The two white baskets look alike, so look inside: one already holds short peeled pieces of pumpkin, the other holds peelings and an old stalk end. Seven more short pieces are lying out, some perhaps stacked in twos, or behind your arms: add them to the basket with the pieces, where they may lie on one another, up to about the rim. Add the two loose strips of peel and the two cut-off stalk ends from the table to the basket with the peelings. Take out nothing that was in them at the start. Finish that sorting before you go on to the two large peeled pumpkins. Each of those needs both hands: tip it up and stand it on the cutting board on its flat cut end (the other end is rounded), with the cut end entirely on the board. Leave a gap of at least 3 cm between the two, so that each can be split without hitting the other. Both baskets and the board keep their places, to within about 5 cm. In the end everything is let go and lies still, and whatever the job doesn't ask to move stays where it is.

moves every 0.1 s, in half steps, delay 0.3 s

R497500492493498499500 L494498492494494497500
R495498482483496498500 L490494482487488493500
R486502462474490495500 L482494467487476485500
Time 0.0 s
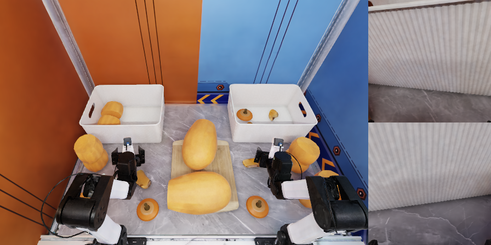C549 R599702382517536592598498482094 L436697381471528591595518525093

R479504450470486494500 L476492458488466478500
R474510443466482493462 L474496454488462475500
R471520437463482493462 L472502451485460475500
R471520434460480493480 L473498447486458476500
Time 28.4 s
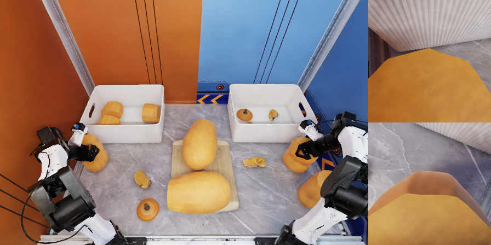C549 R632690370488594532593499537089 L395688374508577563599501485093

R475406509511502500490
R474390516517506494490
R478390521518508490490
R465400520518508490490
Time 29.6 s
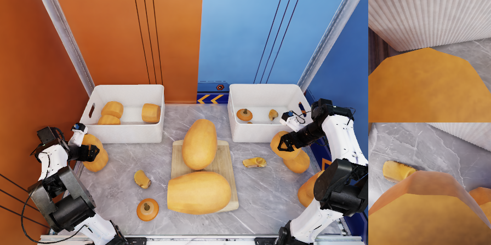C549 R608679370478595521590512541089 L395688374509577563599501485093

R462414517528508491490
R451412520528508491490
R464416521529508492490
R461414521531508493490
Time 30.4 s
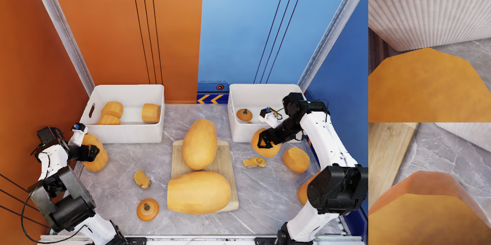C549 R585675370478596518589513544089 L395688374509577563599501485093

R457410525537510499490 L501498501500500500465
R446412529537510499490 L503498500501500499472
R460416528535508500490 L503498500500500500472
R457416531537510502490 L504476507506502500472
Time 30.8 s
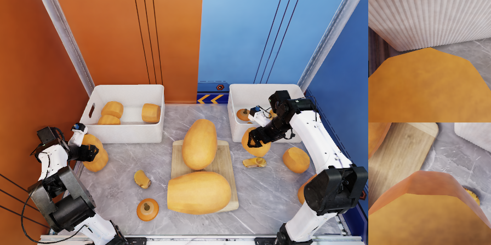C549 R575672369477596517588513546089 L395688374508577563599502485087

R454420534535510503490 L506454511511504500490
R445420536535512503490 L506432517516506501490
R456424538535510503490 L506432517517506502490
R453428541536510506490 L506406517519504504490
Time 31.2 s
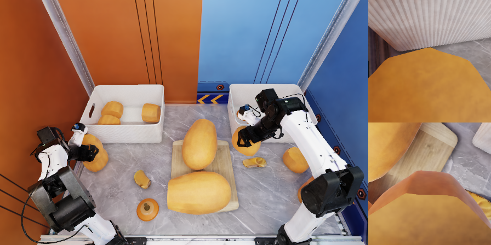C549 R564669368476595519587513548089 L395688374508577563599502485087

R450432544536512506490 L505378521521502506490
R438428549537512507490 L504352523524500506490
R453428550537512507490 L497358527529500510490
R475430550536512509490 L492378526529500513490
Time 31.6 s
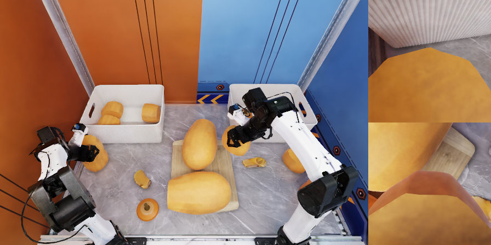C549 R552666367475595520586512549089 L397687372511579561599498485087

R472428550537512510490 L501380531529500513490
R455422554541512511490 L510370539527498512490
R431418553543510513490 L513348551532496516490
R442422550541510514490 L503358547534498516490
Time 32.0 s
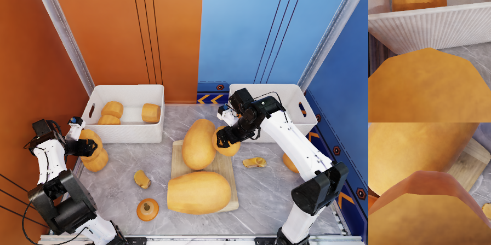C549 R543666366474595520586513550089 L398678373510578562599498486087

R466424553539512514490 L494380536533496514490
R465422555540514516490 L497388544532496513490
R450418560543514516490 L506382563532496513490
R427414558546512518490 L513366586536498514490
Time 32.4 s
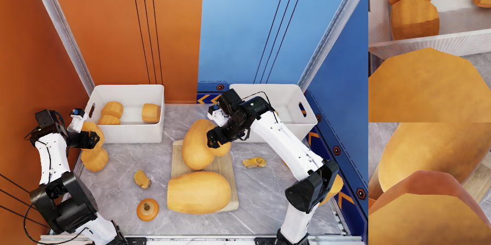C549 R533665365473594521585512552089 L401669377509577564599499486087

R438418552543510518490 L505378579536500514490
R461418554542512520490 L492404561533498512490
R458414559543514521490 L492424567527496509490
R440410564545516523490 L496422586530496509490
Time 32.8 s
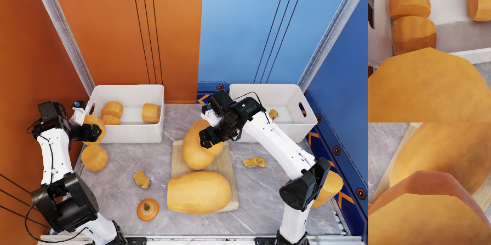C549 R527664365474594524585511551089 L404663381507575565599501488087

R417410565548514525490 L504412610534498510490
R427412558545512525490 L506406596536500512490
R427416555545512525490 L505402600539500511490
R426414559546514527490 L501404605540498513490
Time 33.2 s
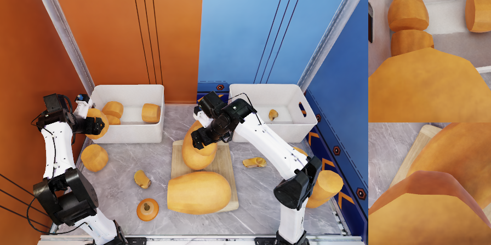C549 R518664365472593526585511552089 L407661388508575566599500488087

R414412568549516530490 L502406617541496511490
R432410570549518530490 L499412600539496511490
R426416570548516531490 L503420602539498511490
R423418570548516531490 L501422605539498511490
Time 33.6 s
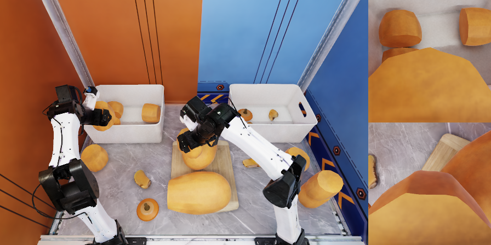C549 R506667363470592527583511554089 L412660399509574567599500487087

R413422575549518532490 L502424617541498511490
R427414575546518532490 L498420602541498511490
R427422575546518532490 L500426602541498511490
R429424576546518532490 L502428603540498510490
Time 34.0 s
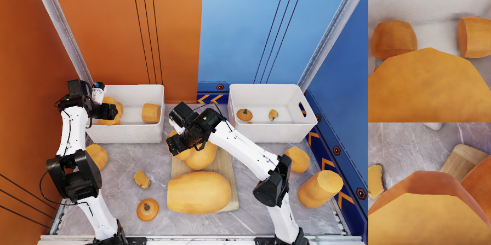C549 R495671363469590530583510555089 L416663409510574566599499486087

R419430580549518532490 L502430617541498511490
R433418580546518532490 L500422602543498510490
R432424579546518532490 L503430599543498510490
R432428579545518534490 L503432599541496509490
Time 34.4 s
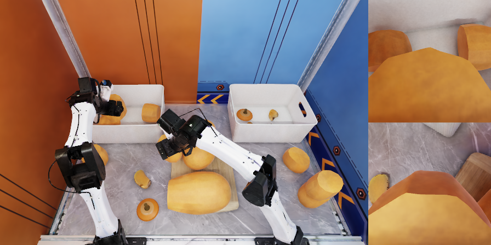C549 R485678364469589533583508555089 L419668418510575566599499486087

R426432582546518532490 L502434615543496510490
R436420583545518534490 L499426603546498510490
R440428581544518533490 L502432600544498508490
R446432578542518531490 L503438596541498509490
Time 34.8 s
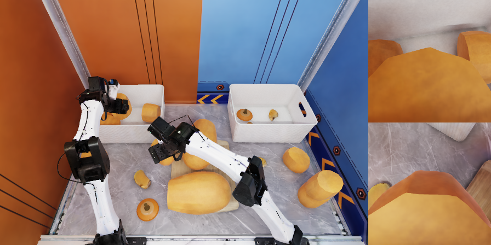C549 R478686365470589535583506555089 L423674427510575565599500485087

R442438580543520530490 L504442610544496508490
R447424580542518531490 L502432595544496508490
R457432575539516528490 L501442589541496509490
R467436573536516526490 L501446589540498507490
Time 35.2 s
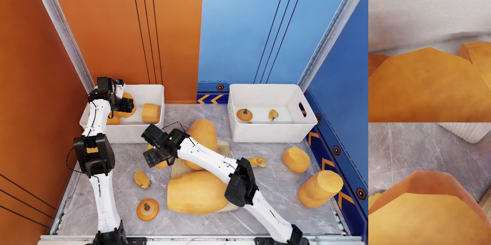C549 R472695366471589536583505555089 L426681436510575566599500485087

R471446575533516523490 L499450600543498507490
R473440576533516523490 L496436586543498507490
R477452571532516519490 L492450570537498507490
R478452570532516519490 L491458560533498506490
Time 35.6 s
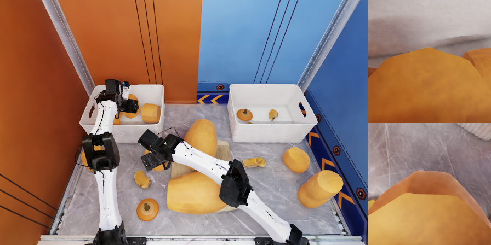C549 R469703366472589536583504555089 L429690443510575565599501484087

R477442571533516520490 L488464560533498506490
R481450567530514517490 L486480558530496506490
R484460564527514515490 L488488554526496505490
R484462564527514515490 L488474551528498505490
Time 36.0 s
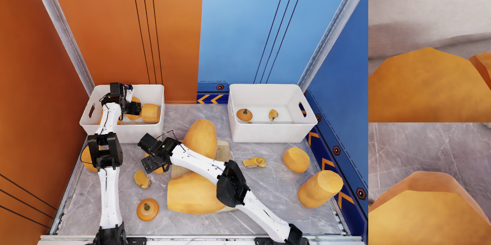C549 R469710367475590535584502555089 L430698446510576564599500484087

R488466560524514512490 L489468544524498503490
R493472554522512509490 L490460537523498505490
R496476551520512508490 L490468531519498506490
R496476551520512508490 L490470531517498505490
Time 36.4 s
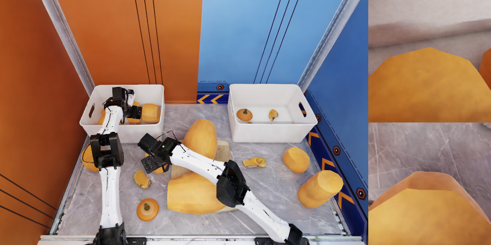C549 R468710367475590535584502555089 L429706446510578561599499485087

R497480550519512506490 L491476527514498505490
R499482548519512506490 L491480524514498505490
R500484550517512505490 L491486522511498505490
R502488548517512505490 L491492519509498505490
R501490545516512504490 L491498516506498505490
R503492544516510504490 L491502513506498505490
R503492544516510504490 L491502513506498505490
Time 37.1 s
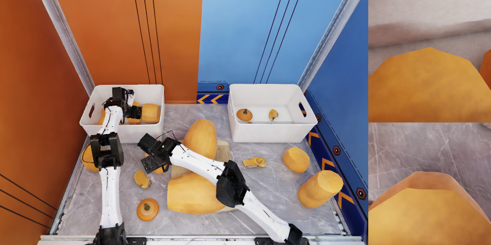C549 R468710367475590535584501555089 L429706446510578561599499485087

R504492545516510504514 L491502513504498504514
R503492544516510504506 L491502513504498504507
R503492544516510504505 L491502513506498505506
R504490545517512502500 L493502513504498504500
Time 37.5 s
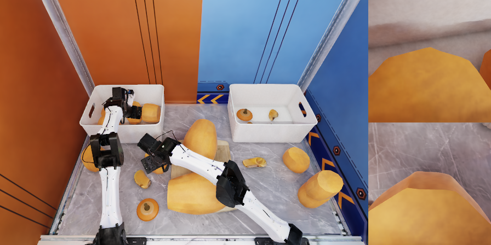C549 R468710367476590535584501555089 L429706446510578561599499485087

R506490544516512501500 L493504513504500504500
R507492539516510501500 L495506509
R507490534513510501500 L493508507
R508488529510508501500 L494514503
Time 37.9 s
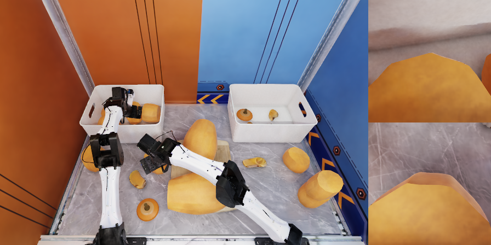C549 R467710367474590536584502555093 L429706447509577563599500486092

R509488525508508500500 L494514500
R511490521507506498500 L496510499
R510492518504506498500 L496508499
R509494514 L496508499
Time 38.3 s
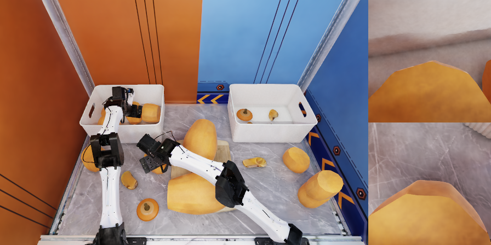C549 R467711369474588539584501554094 L429705448509576564599501485093

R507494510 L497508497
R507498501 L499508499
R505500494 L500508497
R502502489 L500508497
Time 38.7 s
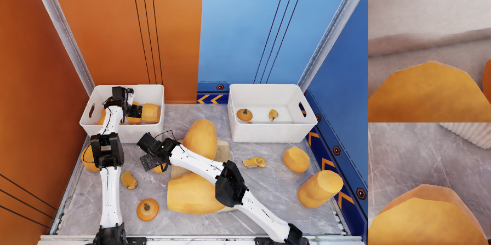C549 R467710372475587542586499552094 L429705448509577564599501485093

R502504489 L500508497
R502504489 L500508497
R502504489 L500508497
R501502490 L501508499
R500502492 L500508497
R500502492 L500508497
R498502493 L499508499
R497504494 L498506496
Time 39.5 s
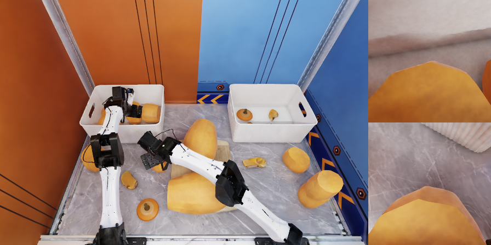C549 R468709373476587543586499550094 L429706449509576564599501485093

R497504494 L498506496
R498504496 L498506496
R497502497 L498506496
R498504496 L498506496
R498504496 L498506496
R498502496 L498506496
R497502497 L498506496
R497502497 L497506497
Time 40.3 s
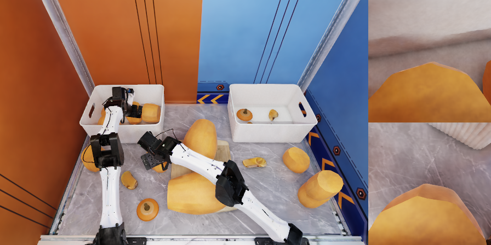C549 R468709372477587542586499551094 L429706449509576564599501485093

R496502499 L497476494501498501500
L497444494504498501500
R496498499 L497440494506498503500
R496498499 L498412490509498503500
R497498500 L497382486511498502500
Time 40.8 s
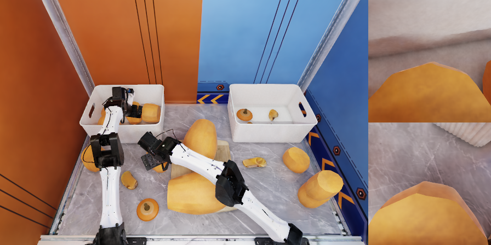C549 R469710372477588542586498551094 L429706449509576564599501485093

R497498500 L497354483516498504500
R496498502 L500358486517498502500
R496496502 L502338483520500502500
R496496502 L503332476518502501500
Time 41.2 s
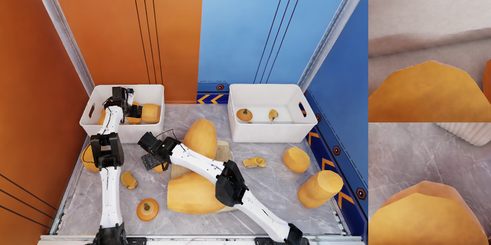C549 R469710372477588542586498551094 L429705448508577564599502485093

R496496502 L504358479514502500500
R496496502 L505350474516502498500
R497496503 L505366480516502498500
R499464501504500507500 L493352446511506500500
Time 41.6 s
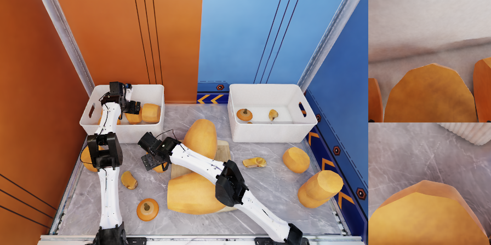C549 R469710372477588542586498551094 L428695446506575566599504486093

R500464500503500506500 L493360452513504501500
R501430496506500508500 L481344424511506502500
R499422499507500510500 L484362441513506501500
R499394499510500515500 L482380428508506500500
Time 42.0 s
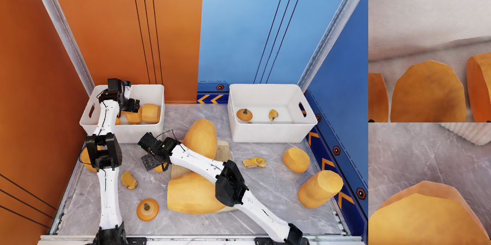C549 R469711372478588541586498551094 L428689443506576564599505484093

R501372499513502518500 L483392424504508498500
R503360497516502518500 L481402409499508499500
R503382500513502515500 L488404428503508500500
R491412480515500511500 L488402423503506500500
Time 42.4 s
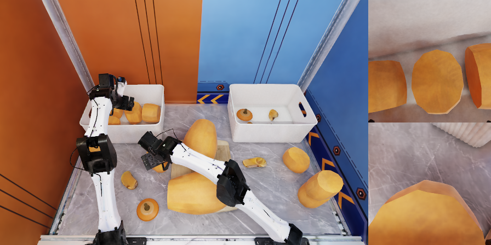C549 R469707371476587542586499551094 L424678435505576565598508483093

R475438460516498509500 L489404415503508500500
R461446442520498511500 L485408401500508500500
R465448453517498514500 L489412418504506498500
R459444456518498516500 L487412417506506500500
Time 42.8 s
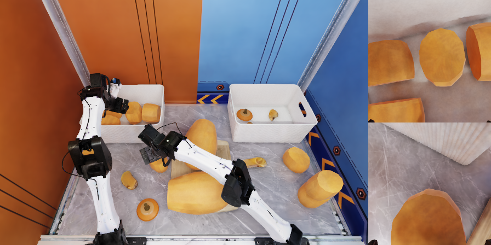C549 R468695371471583547586501551094 L420673426505579561598509481093

R456446456519500518500 L489418413504508501500
R456450450522500518500 L485424401500510503500
R468454464518502516500 L490426422504508501500
R460464457515498517500 L489432418503508503500
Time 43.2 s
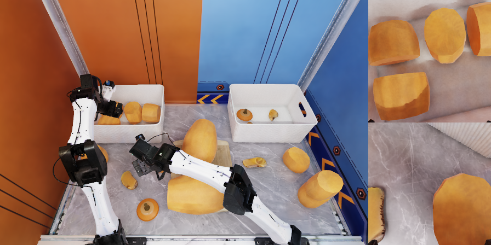C549 R462695360468581550583499556094 L416669415504582557597510479093

R455472460515498519500 L490442411500508503500
R453484456515498519500 L485450399496510504500
R467476471512500517500 L490446420501508501500
R472490480509500517500 L489456424500508503500
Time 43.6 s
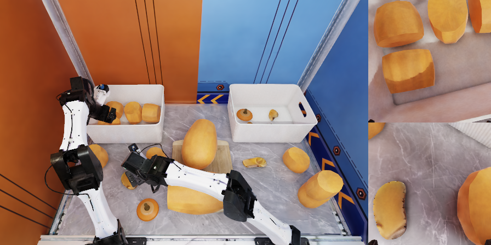C549 R456697351464577553581497559094 L412667404503584554596512476093

R475510485507500512500 L488470423497510503500
R480538484506498508500 L483484410494510503500
R481518494505500510500 L489472430499508501500
R483520501505500510491 L491480437499508501500
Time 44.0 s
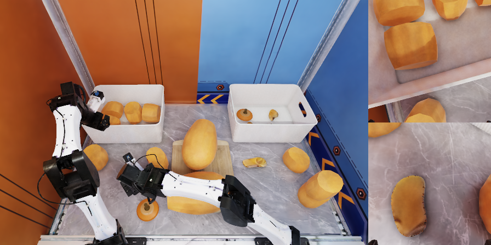C549 R451700345461574555579497561094 L408667395502587550595513473093

R484528499504500507491 L491490445496508502500
R487546496502500504495 L485512437492508500500
R490538496 L478520438489506498500
R491528497 L480520445490504496500
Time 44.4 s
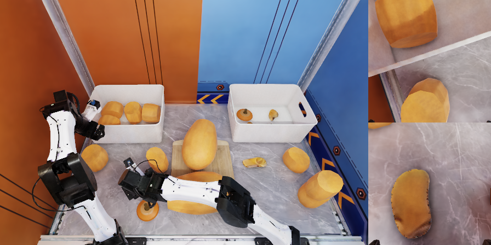C549 R450707344459573555579498562088 L403673385502591542594512468093

R493518499 L487512458491504497500
R494512500 L493512466493504496500
R496512499 L498500476
R496512499 L498502479496502496500
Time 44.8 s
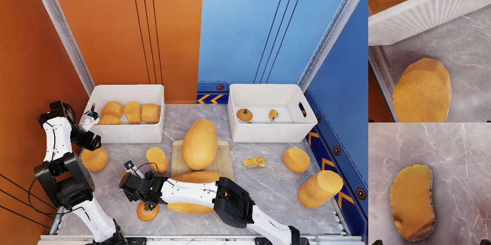C549 R450710343458572555578499562085 L399682377504594533593508465093

R499512499 L497500480497500494500
R499510499 L499500480497500494500
R500504500 L499500480497498494500
L499496483
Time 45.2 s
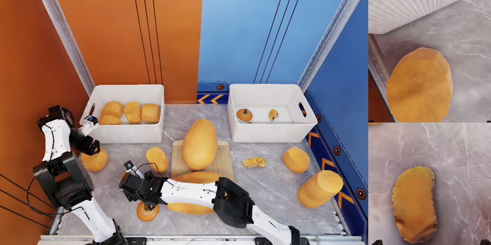C549 R449711343457572555578499562085 L398686374505596528593506463093

R500496503 L501494484498498496500
R499496501 L498494484498498496500
R499496501 L498494484497500494500
L501490487
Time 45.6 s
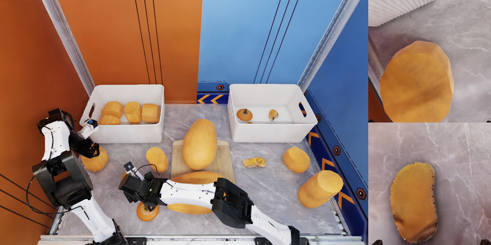C549 R449712343458572555579499562085 L397689372506596526592504462093

L504486487
L507480490
L507476490
L507476490
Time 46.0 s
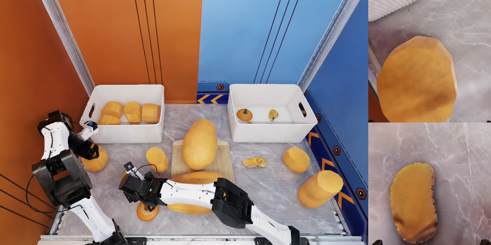C549 R449712343458572555579499562085 L396691371507597523592503461093

L507476490501496496500
L507476493503496497500
L507476496
L506476500506498497500
L503476503507498498500
